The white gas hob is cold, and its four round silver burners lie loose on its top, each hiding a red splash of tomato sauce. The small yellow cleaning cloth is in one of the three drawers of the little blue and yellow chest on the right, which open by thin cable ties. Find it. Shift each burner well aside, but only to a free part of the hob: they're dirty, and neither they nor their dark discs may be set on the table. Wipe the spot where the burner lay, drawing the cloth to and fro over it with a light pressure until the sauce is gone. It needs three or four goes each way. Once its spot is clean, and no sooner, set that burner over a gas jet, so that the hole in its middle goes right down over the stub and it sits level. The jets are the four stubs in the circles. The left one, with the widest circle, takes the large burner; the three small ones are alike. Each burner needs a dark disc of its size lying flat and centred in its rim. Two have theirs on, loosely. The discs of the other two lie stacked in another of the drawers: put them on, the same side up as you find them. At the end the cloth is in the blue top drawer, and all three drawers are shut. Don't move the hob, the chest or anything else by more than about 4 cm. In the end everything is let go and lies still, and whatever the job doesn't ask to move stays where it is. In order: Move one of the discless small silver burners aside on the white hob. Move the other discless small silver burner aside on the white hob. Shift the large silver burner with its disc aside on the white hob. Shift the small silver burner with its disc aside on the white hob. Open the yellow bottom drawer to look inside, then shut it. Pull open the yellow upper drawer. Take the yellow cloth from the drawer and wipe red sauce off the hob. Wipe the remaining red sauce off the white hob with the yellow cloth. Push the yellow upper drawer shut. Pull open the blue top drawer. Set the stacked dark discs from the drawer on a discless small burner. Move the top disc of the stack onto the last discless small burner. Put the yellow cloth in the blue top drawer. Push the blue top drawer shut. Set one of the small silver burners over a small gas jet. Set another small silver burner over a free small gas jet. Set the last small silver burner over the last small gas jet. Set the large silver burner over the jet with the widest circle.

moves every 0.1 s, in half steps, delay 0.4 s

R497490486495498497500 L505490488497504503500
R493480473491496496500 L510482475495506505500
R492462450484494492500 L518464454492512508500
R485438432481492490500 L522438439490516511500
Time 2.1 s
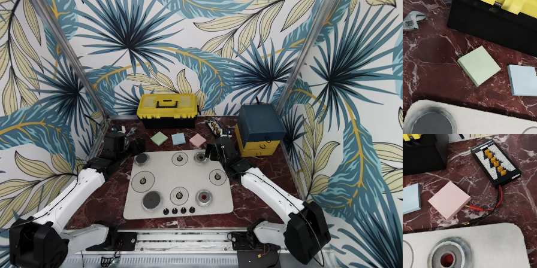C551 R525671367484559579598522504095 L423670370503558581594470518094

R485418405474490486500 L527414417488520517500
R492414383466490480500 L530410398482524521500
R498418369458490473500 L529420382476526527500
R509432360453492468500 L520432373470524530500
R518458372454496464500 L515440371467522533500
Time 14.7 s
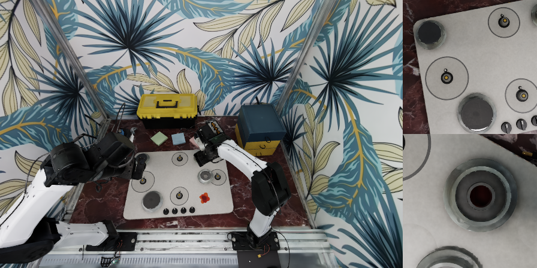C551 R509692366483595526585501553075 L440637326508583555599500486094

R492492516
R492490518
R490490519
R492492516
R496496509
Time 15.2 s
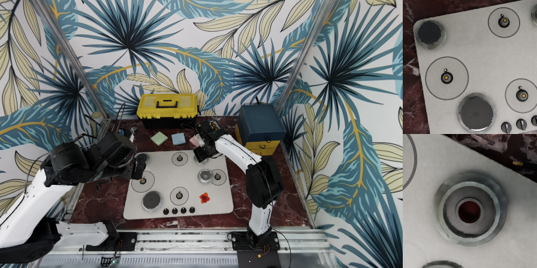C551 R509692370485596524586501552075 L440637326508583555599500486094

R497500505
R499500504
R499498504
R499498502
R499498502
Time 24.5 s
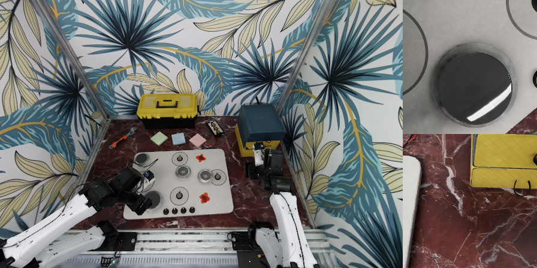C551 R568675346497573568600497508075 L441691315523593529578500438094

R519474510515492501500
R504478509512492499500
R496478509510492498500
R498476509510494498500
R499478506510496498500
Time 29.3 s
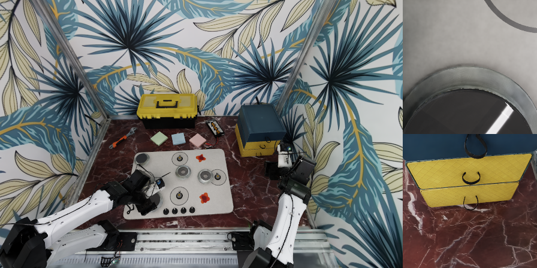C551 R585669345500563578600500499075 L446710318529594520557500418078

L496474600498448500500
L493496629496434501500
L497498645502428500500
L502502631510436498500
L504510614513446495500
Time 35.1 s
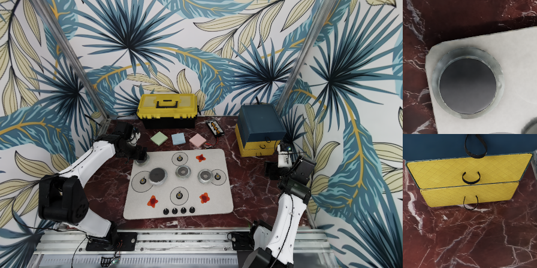C551 R585669345500563578600500499075 L421692368503593536599501490093

hold
L502526516500500502494
L502552533500500502494
L503570538500500502488
L503574536502500501488
L499566523504500501488
L499560515506500501494
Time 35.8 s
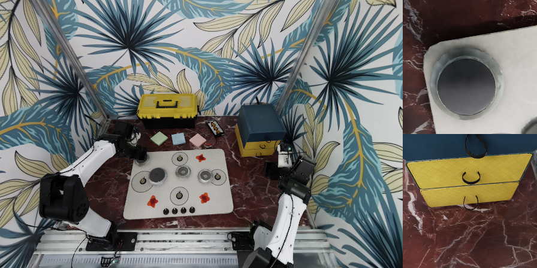C551 R585669345500563578600500499075 L421694369504594535599500489090

L498548507
L499536502
L499528502
L498528500
L497524497
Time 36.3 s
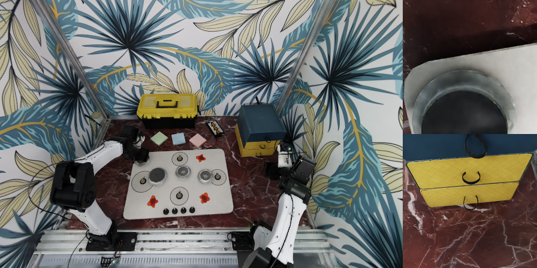C551 R585669345500563578600500499075 L422707374503594534599500489073

L497520495
L497514497
L497512497
L497514495
L496514493
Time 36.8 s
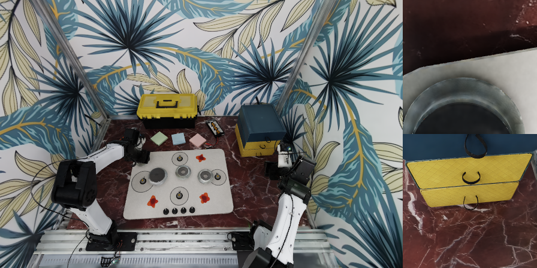C551 R585669345500563578600500499075 L422710374504593536599500489073

L496512493
L497508497
L499508494
L498508492
L498508492
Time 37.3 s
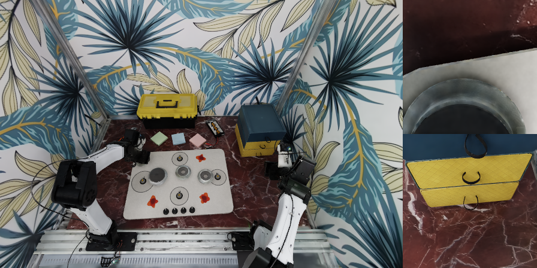C551 R585669345500563578600500499075 L422711374504593536599500489073

L498508492
L498508492
L498508490
L498508490
L498508490
L498508490
L499502496496500501494
L500496500496500501494
L500496498494500501488
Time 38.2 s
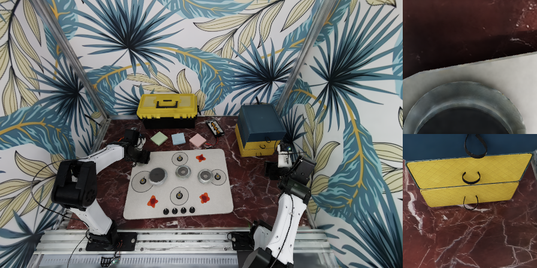C551 R585669345500563578600500499075 L422711375504593538599500489073

L500496498494500501488
L501496498494500499488
L501496498496500499488
L503496497496500499494
L501496498498500500494
L501472498498500500494
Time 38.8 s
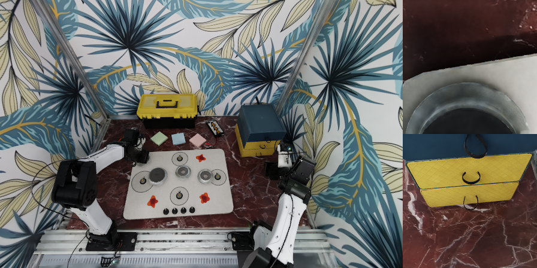C551 R585669345500563578600500499075 L421711375503593537599501489063

L502448500498500500504
L517426504502504500500
L532408515508506498500
L578424516512518497500
L619440516512530497500
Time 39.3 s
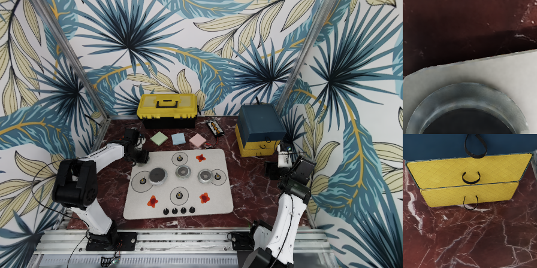C551 R585669345500563578600500499075 L421711374503594534599501489062

L647458513511536495500
L653470518511536495500
L625496521509528496500
L599512519509522496500
L558526519511510493500
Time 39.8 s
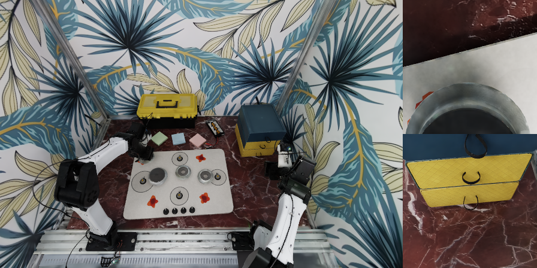C551 R585669345500563578600500499075 L433702374506595531597501477062

L535528524513504493500
L521520528517500492500
L518518524515500492500
L518510522515500492500
L518504524515500492500
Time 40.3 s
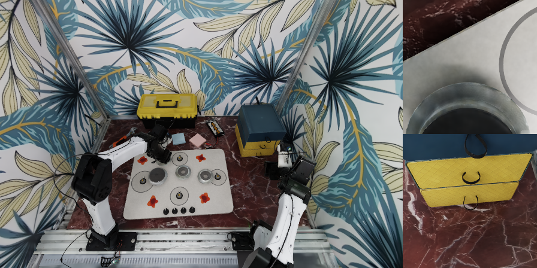C551 R585669345500563578600500499075 L452707373511596527592501460062

L516500523513500493500
L514498517511500495500
L512498516509500496500
L512498514509500496500
L514498513509500496500
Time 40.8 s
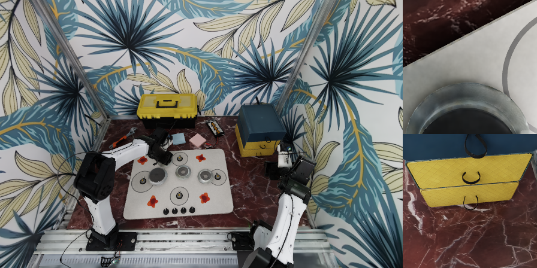C551 R585669345500563578600500499075 L453711374512595529592501460062

L514498513509500496500
L511498512507500496500
L506498509505500497500
L505498505
hold
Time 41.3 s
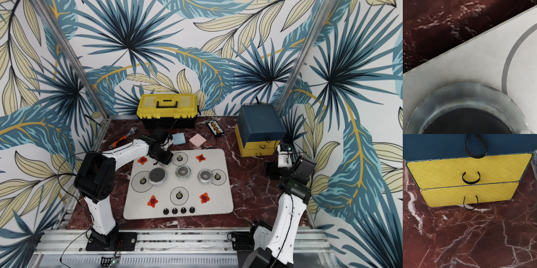C551 R585669345500563578600500499075 L454711375513594530592501460062

hold
hold
hold
R500512508504498501494 L501498498500500500514
R502526516506498501494 L501498498500500500514
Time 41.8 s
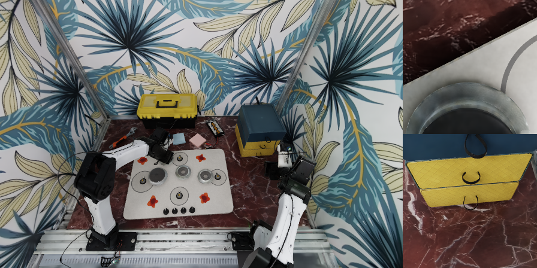C551 R585669345500563578600500499075 L454711377514593533592501460062

R502550533511496501488 L500498498500500500510
R502566543513494503488
R504580559521494501489 L497476497
R504584575531490499495 L497454497
R505584585536490497500 L497416497
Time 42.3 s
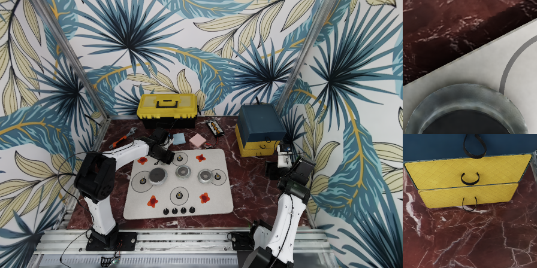C551 R586672346501562578600500500068 L455711377514593533592501460075

R508574591542490496500 L496378499
R507546589548490492500 L465370476506484499500
R508522584549490490500 L430380443504470499500
R508494572549492488500 L394412413500456500500
R503482561543492489500 L373440404497448503500
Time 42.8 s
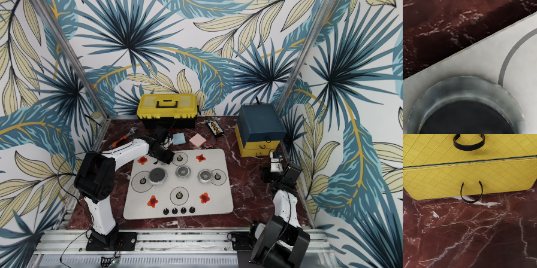C551 R587698354495561579600505502056 L454708376513594531592501460075

R497470540535494491500 L363458404495442505500
R494470524525496494500 L366460407497442505500
R491472513517496496500 L370458406499442504500
R489484505510496500500 L369456405499442504500
R487496499 L371458402499444504500
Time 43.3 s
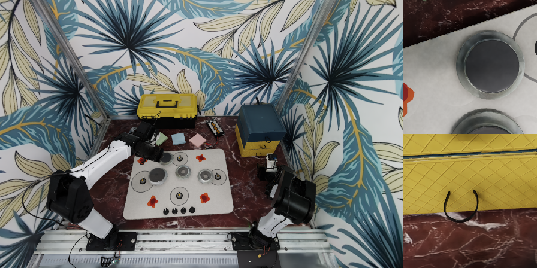C551 R589711365493548587600503506056 L442689365509593537598499478075

R487500497 L370462400497444505500
R487504497 L373466395495444505500
R491504496 L375466395495446503500
R496504499 L379468392493448504500
L382468389492450502500
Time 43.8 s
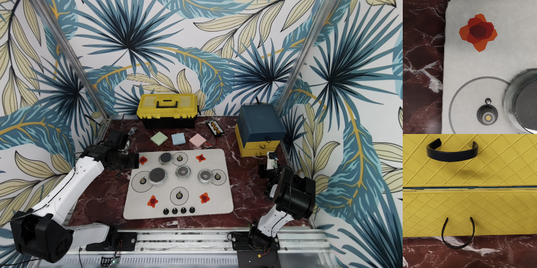C551 R590706368494540591600499507056 L417680348496592539599499514075

L390468389492456502500
L398464393494460499500
L414460410496470501500
L430460427498478500500
L454468446500488500500
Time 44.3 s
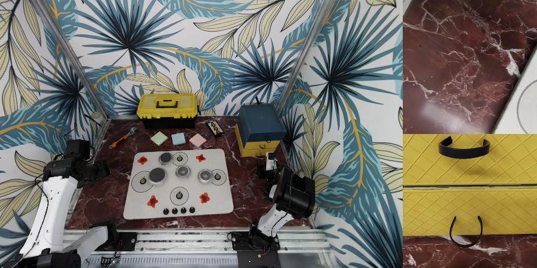C551 R588707368492540591600500508056 L391673329479592534585500553075

L465474459500494500500
L484482477
L498486490
L505488497500508500500
L503486497
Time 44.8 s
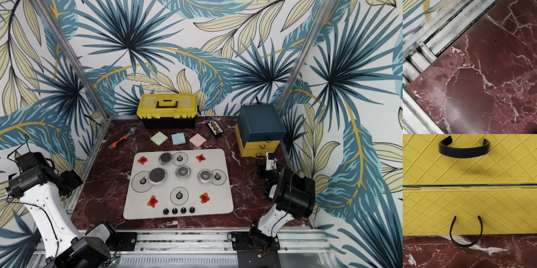C551 R588707368492540591600500508056 L372668313470592525566501575075

L503486497
L501486498
L501490496
L501494496
L501496498
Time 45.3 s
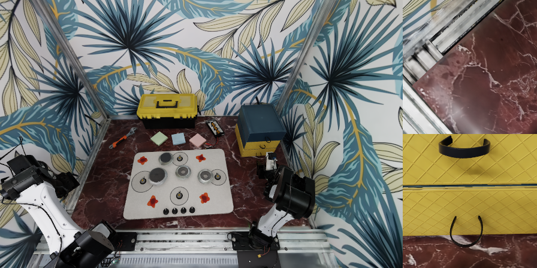C551 R588707368492540591600500508056 L371667311471592525566501575075

hold
hold
hold
hold
R498508515
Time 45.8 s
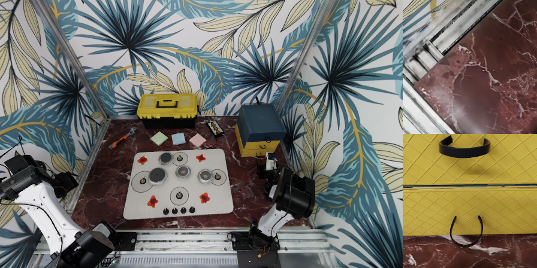C551 R588707368492540591600500508056 L371666311471592525567501574075

R496514532
R497514546
R503500555505504497500
R509488551509506496500
R511484545507506496500
R512484540507506496500
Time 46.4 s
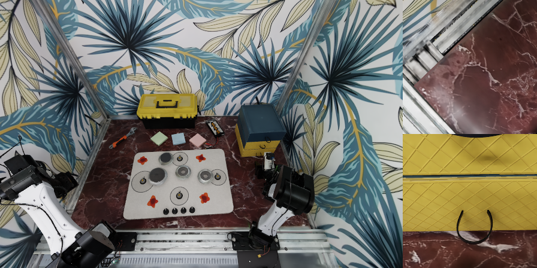C551 R586711370490543590599502510056 L371666311471592525567501574075

R512484538505506497500
R511490526504506499500
R510494516
R510498508
R510496506
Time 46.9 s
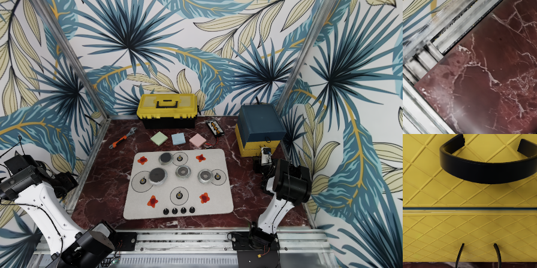C551 R585711378490541590599501510056 L371666311471592525567501574075

R508492506
R508492506
R508492506
R506492507
R503494503
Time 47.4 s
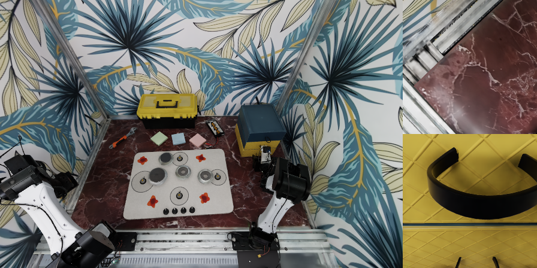C551 R586711380491541591600501509056 L371666311471592525567501574075

R502496501
hold
hold
R500498500502500500494
R500498500500500500494
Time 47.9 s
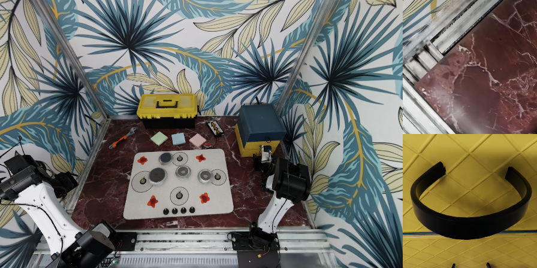C551 R587710380493541591600500508056 L371666311471592525567501574075

R500500500500500500488
R500502498500500500488
R500502498500500500488
R500502498500500500488
R500502498498500500488
R500502498498500500488
R500502498498500500488
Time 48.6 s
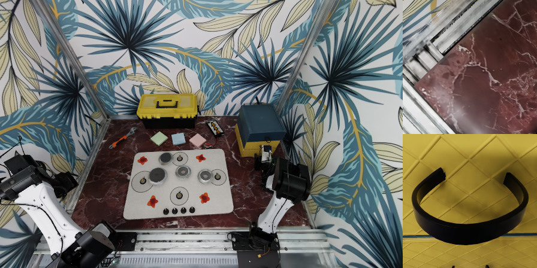C551 R587710381493540591600500508039 L371666311471592525567501574075

R500502498498500500494
R500502498498500500494
R501502498498500500494
R501502498498500500504
hold
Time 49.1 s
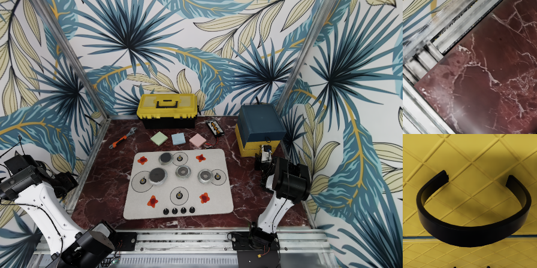C551 R586710381492540591600500508031 L371666311471592525567501574075

hold
R501502485
R502502473
R502504440491500498500
R503504413483498498500
R503506394477498499500
R504506392475496498500
R504506392475496498500
R504506392475496498500
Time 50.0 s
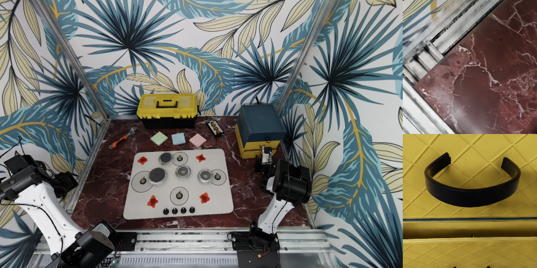C551 R587710376493542591600500508031 L371666311471592525567501574075

R502506392475496498500
R502508390473496498500
R498508416481496498500
R495510439487494499500
R494512460494494499500
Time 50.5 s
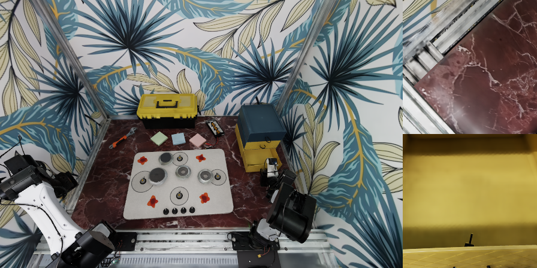C551 R589710355494556583600500507031 L371666311471592525567501574075

R492506469498494500500
R491502480500494502500
R491502488500494502500
R490502494500494502500
R489502497502494501500
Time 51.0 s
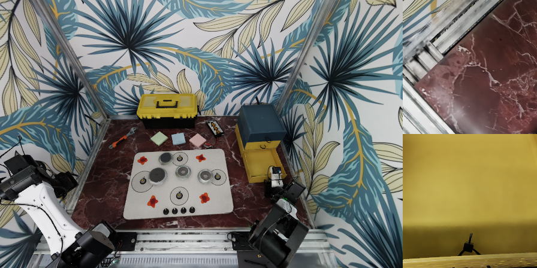C551 R590710341496564576600500506031 L371666311471592525567501574075

R489502497502494501500
R489502497502494501500
R489502497502494501500
R489502499
R489502499
R490502500
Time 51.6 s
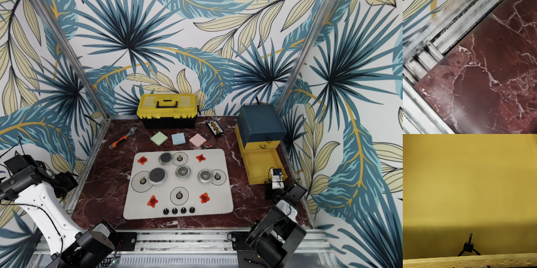C551 R591710339496565576600500506031 L371666311471592525567501574075

R492502500
R492502500
R494502499
R494502499
R494502499
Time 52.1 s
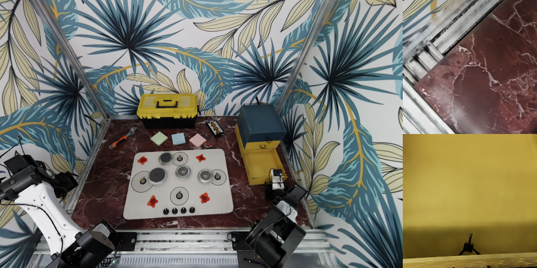C551 R591710339495564577600500506031 L371666311471592525567501574075

R494502499
R494502499
R494502499
R494502499
R494502499
R494502499498498500524
R494502499498498500524
R502500501499504502515
R519494503500510500500
R519494503500510500500
R519494503500510498500
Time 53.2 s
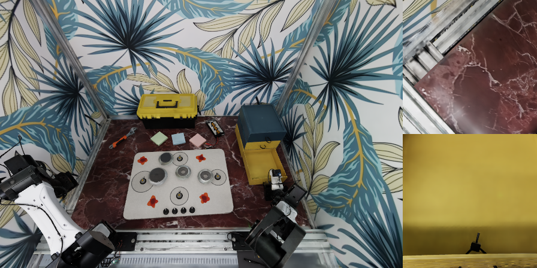C551 R588711339492564577599500510047 L371666311471592525567501574075

R524494521500506500500
R529494536501504498500
R526490574511502495500
R520480606525502492500
R516472630534504489500
R523462643541510490500
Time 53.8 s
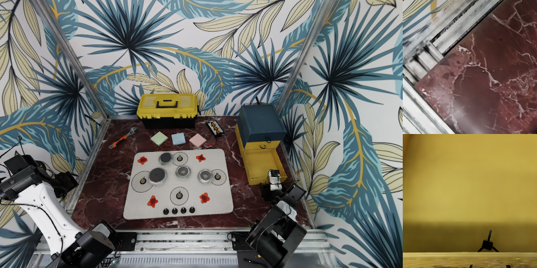C551 R588712339489565575599504511054 L371666311471592525567501574075

R524452649545512489500
R525448650549512490500
R526444638547512489500
R527444625545512489500
R526442597536512489500
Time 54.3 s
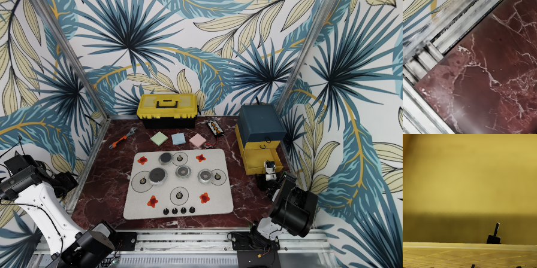C551 R585717356484560578599507515054 L371666311471592525567501574075

R524448574528512489500
R522454556522510490500
R518466549517510492500
R517476537513508493500
R517478527511508493500
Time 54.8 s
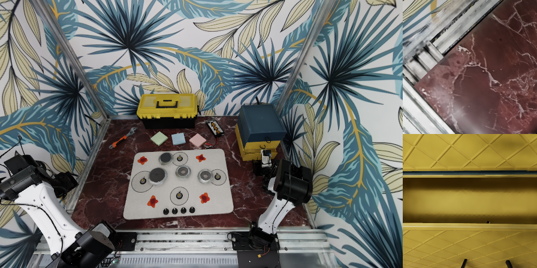C551 R585715376485547587599505514054 L371666311471592525567501574075

R517480518511508493500
R517480518511506493500
R514480517511506493500
R514480517509506494500
R512482516509506494500
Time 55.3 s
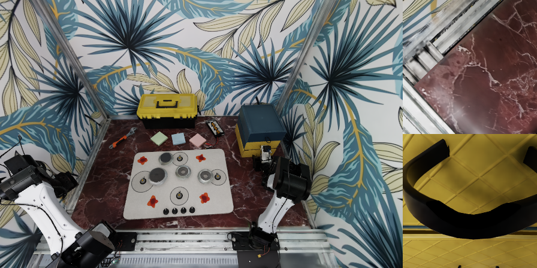C551 R586713380487544589599504513054 L371666311471592525567501574075

R509486512507504494500
R504490507
R503490505
R501492506
R501492504
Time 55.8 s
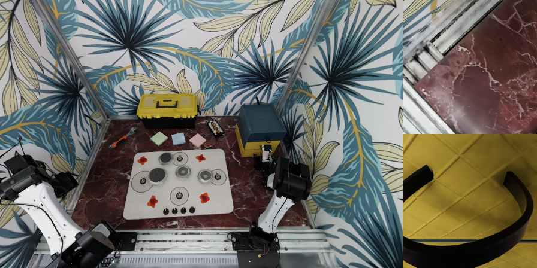C551 R587711382490542590599502511054 L371666311471592525567501574075

R499494504
R499494502
R499494502
R499494502
R499494502
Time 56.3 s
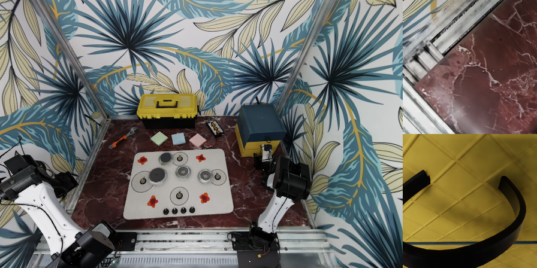C551 R588711382491541591600500509054 L371666311471592525567501574075

R499494502
R499494502
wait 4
R501496471
R504492441
R506488414
R508496397
R507470418491500504500
R497440439489498505500
R490430461487498507500
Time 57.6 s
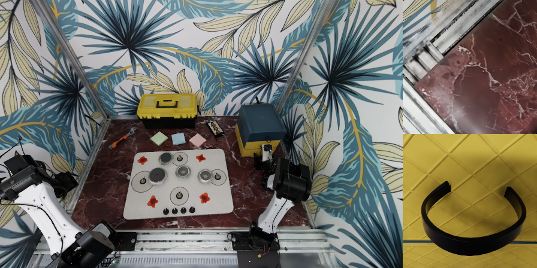C551 R587708380491538592599499511054 L371666311471592525567501574076

R490450469480498511500
R494494475471500517500
R495520472467502518500
R497540472469502518500
R498546474473502515500
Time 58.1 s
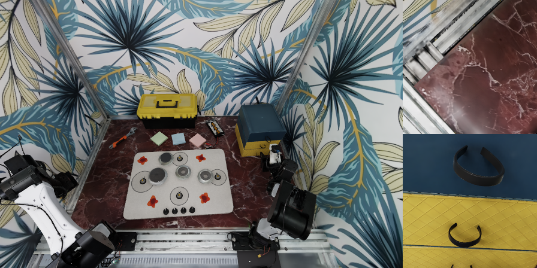C551 R589687371492528596599491511054 L371666311471592525567501574076

R499546478478502512500
R501540479482504511500
R502534481485504508500
R502532481485504508500
R502530483487502507500
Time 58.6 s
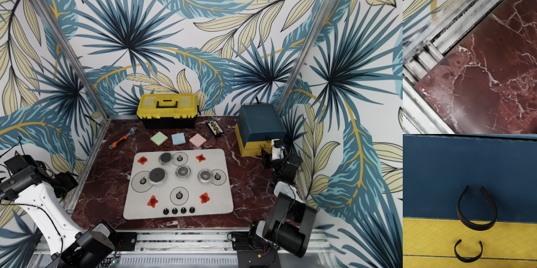C551 R588682370490534594599496512054 L371666311471592525567501574076

R502524485489502505500
R500520490493502504500
R496514493
R497508497
R497506497
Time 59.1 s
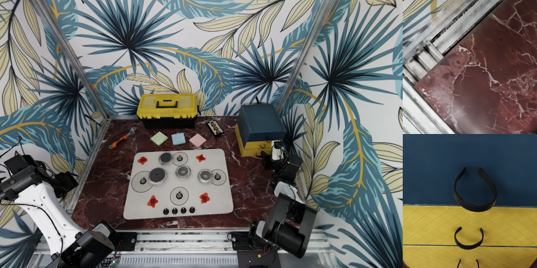C551 R589685369491538592599499511054 L371666311471592525567501574076

hold
hold
hold
hold
hold
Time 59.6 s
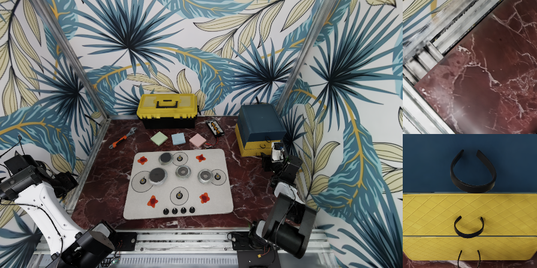C551 R588687368490540591599500510054 L371666311471592525567501574076

R498504519
R496510536
R496516552
R497514563
R505492563506506499500
R510480557510506498500
R511476551510506498500
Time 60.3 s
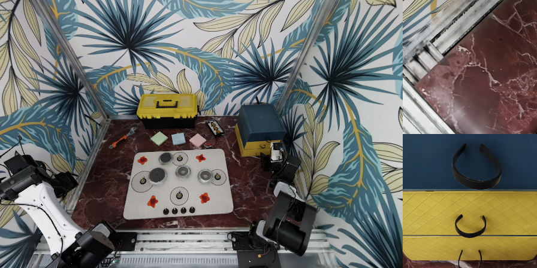C551 R588689369490542590599501511054 L371666311471592525567501574076

R508482550508504498500
R506486540504504499500
R505488530
R507488519
R506492515
